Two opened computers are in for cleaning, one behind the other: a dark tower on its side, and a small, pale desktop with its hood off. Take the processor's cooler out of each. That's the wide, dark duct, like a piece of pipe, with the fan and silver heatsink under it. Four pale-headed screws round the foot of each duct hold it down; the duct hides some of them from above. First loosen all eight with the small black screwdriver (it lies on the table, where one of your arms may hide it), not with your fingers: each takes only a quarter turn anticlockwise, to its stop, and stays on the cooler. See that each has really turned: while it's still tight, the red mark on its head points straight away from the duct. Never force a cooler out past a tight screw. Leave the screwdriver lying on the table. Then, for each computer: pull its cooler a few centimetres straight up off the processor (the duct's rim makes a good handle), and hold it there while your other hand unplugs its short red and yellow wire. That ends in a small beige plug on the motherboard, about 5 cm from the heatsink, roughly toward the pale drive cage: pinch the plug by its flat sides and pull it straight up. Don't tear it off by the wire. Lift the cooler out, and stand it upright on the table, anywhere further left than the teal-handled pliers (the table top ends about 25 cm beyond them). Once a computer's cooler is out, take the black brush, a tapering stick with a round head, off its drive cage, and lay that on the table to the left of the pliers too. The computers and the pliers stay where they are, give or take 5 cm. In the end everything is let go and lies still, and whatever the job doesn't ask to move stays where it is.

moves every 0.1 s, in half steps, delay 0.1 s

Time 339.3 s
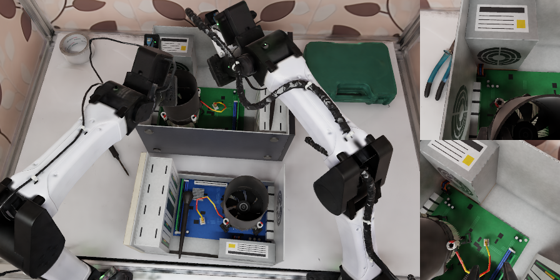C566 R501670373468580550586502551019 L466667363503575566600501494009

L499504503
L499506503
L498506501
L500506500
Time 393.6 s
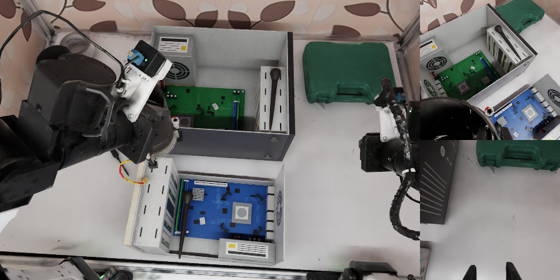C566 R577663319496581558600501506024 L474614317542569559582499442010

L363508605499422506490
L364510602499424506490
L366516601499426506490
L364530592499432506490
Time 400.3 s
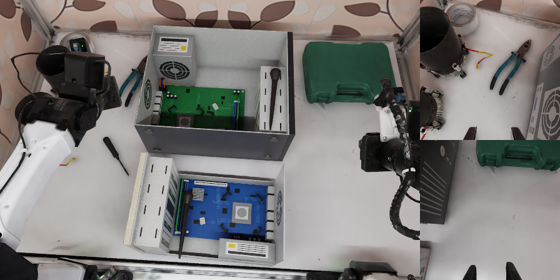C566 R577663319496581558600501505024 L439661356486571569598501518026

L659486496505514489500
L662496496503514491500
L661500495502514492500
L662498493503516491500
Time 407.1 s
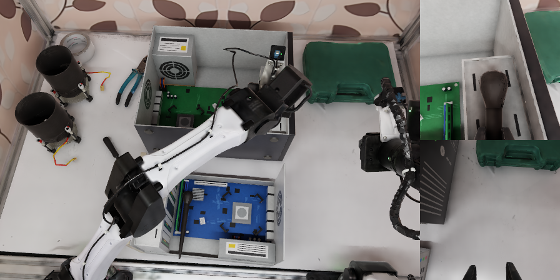C566 R577663319496581558600501505024 L531670358520570568597496476012

L416384465511496488490
L394418465511492488490
L387444473511490488490
L375452476514490485490
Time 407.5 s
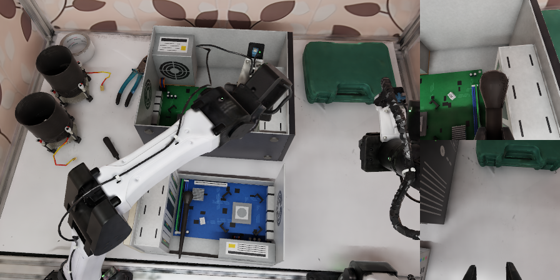C566 R577663319496581558600501505024 L514662350516572567598498479012

L369446475518490483490
L357438471520490484490
L353432469522490483490
L351440466520492484490
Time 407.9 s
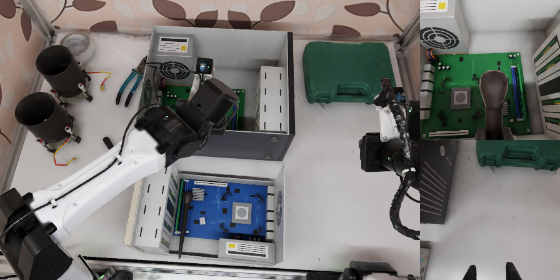C566 R577663319496581558600501505024 L487662342510572569599498487012

L350450464520492486490
L350458464518494490490
L350464461516494492490
L349466460515496494490
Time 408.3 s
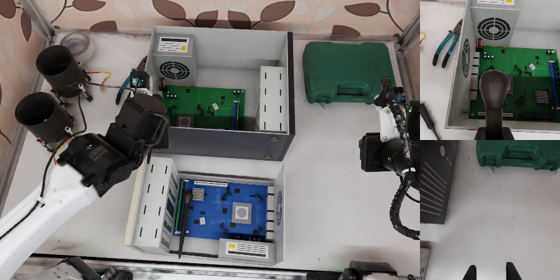C566 R577663319496581558600501505024 L458659335506570572600496496012

L349474455512498497490
L356480453512502499490
L366484453510504500490
L384488458508510502490
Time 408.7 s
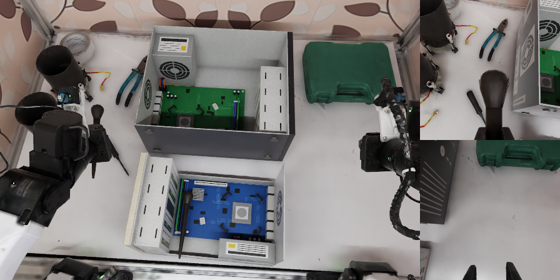C566 R577663319496581558600501505024 L428657326498568573600495507012

L399486465508512502490
L412488470509516503490
L419486473509518503490
L416484473513520505490
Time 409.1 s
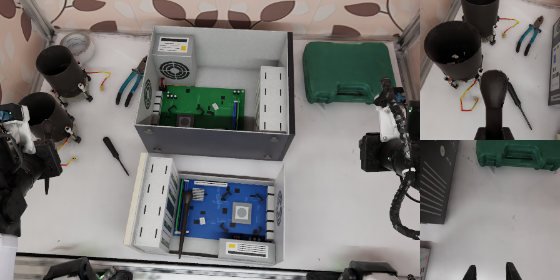C566 R577663319496581558600501505024 L406658318493570571599494516012

L411480476514520507490
L408484478516520509490
L407482484518520512490
L422506492520522515490
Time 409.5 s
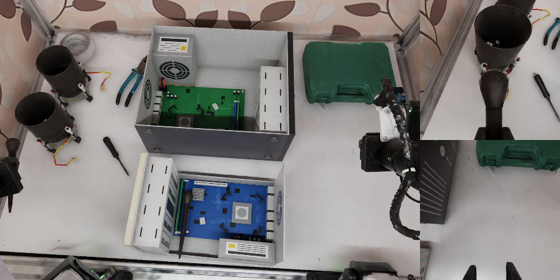C566 R577663319496581558600501505024 L386663310493572569597491520012

L437530499521522517490
L466570511520520518490
L481600515518518516490
L487612521518514519490
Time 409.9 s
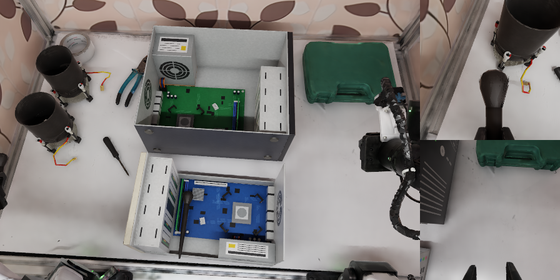C566 R577663319496581558600501505024 L381678307498572569598488516012

L478608525520510523490
L471588529522508526490
L465570531524508528490
L460540534523506530490
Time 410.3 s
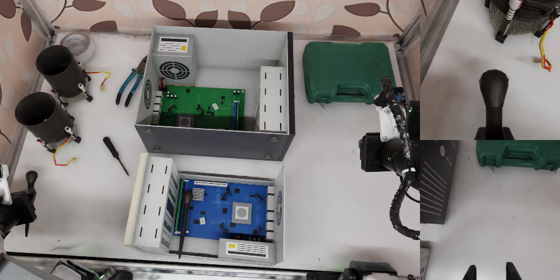C566 R577663319496581558600501505024 L383702306502573568598485514012

L461524531523506530490
L464510529522506529490
L469506526520506525490
L475502524520506523490
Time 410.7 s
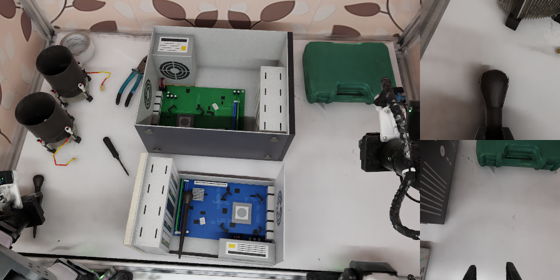C566 R577663319496581558600501505024 L382710307499571570598488513012

L479500522518504519490
L483498514514504517490
L487496509509502513490
L491496504505502511490
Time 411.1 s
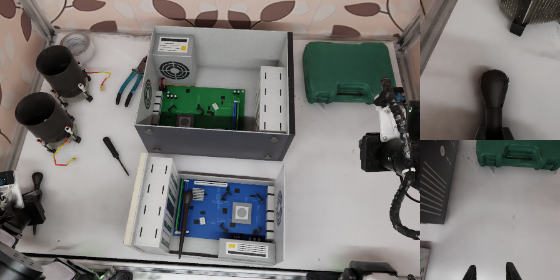C566 R577663319496581558600501505024 L380711310497567574599492511012

L492494503504500509490
L492494503504500509490
L492496503504500509490
L492494503503500508490
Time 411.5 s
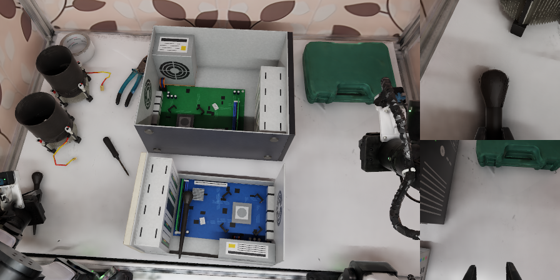C566 R577663319496581558600501505024 L380711310496566575599494511012

L492494503505500507490
L493494505
L495494503
L498494504
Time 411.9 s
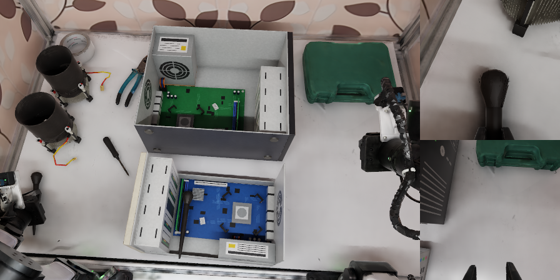C566 R577663319496581558600501505024 L379711310494566575599496511012

L499496503
hold
hold
hold
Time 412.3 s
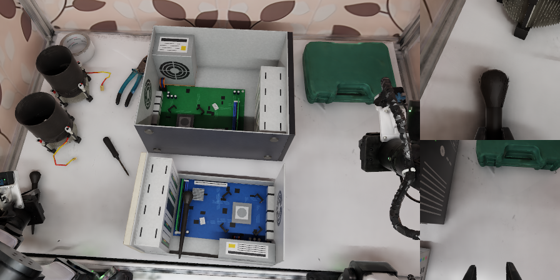C566 R577663319496581558600501505024 L379710310493565576599497511012

hold
L501500502499502498517
L501500502499502498517
L501498502499502498514
hold
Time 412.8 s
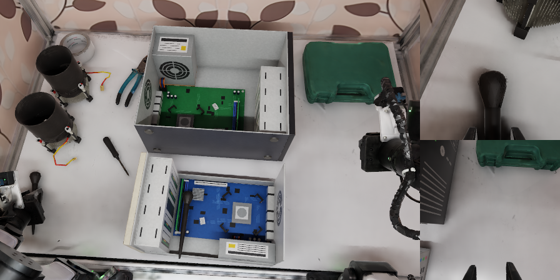C566 R577663319496581558600501505024 L379710310494565576599497511027

hold
L499496503
L497468502
L497442502
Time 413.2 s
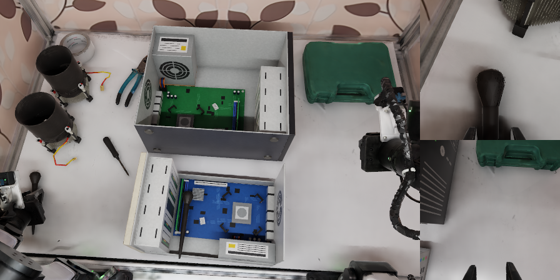C566 R577663319496581558600501505024 L379710310495566575599495511027

L506406505
L519388506
L561392512492504496500
L594402518483506490500
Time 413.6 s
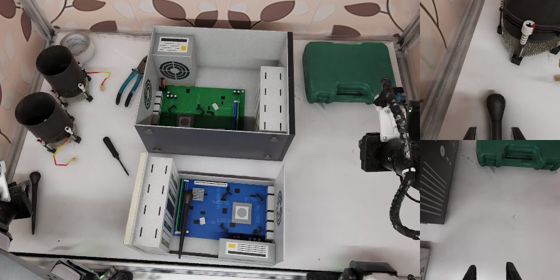C566 R577663319496581558600501505024 L379691313492562578600503508027

L617410519477504487500
L617414515472498488500
L611416514472492490495
L603416512471488493495
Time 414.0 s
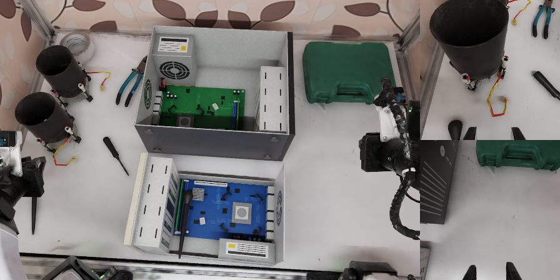C566 R577663319496581558600501505024 L401672321504566575600502493026

L599428503471484496495
L595436494473482499500
L592462479474480501500
L589478471476478504500
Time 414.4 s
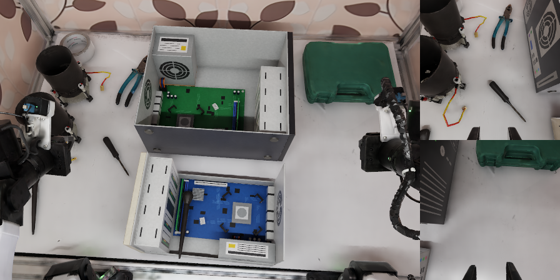C566 R577663319496581558600501505024 L424657324511573568599499485021

L584496460477474506500
L582502457481474508500
L581506452487472509500
L584508453490472510500
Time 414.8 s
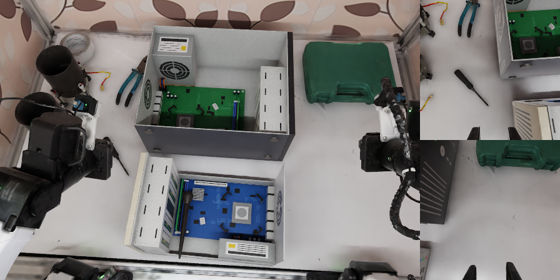C566 R577663319496581558600501505024 L446657316512581557598499481021

L594506453494470509500
L602504455496470508500
L609502455497472507500
L611500456497472507500
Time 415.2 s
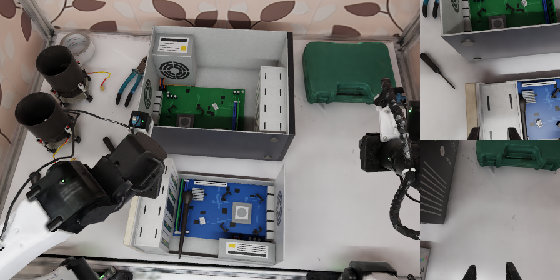C566 R577663319496581558600501505024 L470660306509587549598502480021

L596506464498474508500
L582514468498476511500
L548538475496476522500
L527556479494480531500
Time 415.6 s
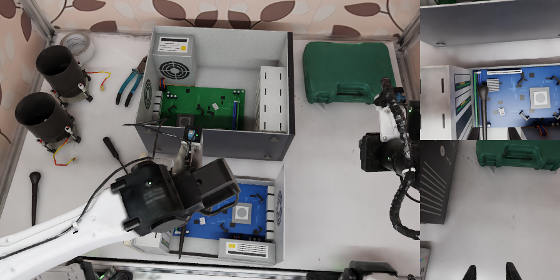C566 R577663319496581558600501505024 L489664298503590543599504484021

L495582486490480543500
L477596491489484551500
L468596493487486552500
L467592491486488551500
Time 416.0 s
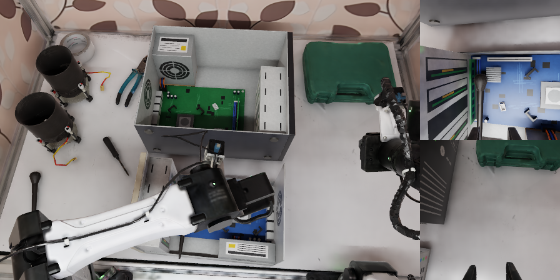C566 R577663319496581558600501505024 L491680296480592534596525489021

L463574489489490541500
L459562487494492533500
L454548483500494524500
L448546480502496521500
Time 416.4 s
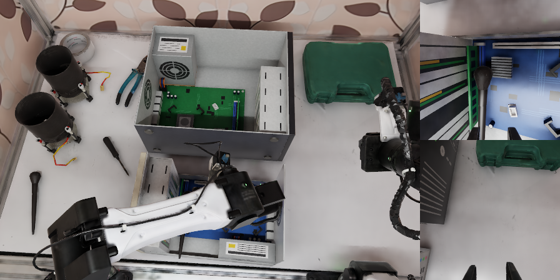C566 R577663319496581558600501505024 L488691294466590526592538489021

L450544480503496515500
L459538482504498509500
L472520490508500504500
L482502495508500502500
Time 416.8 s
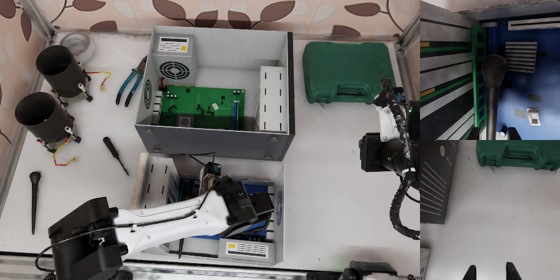C566 R577663319496581558600501505024 L482699291460588523589544489021

L488490501510500500500
L487484502510498500500
L484484501509498503500
L484486501508498504500
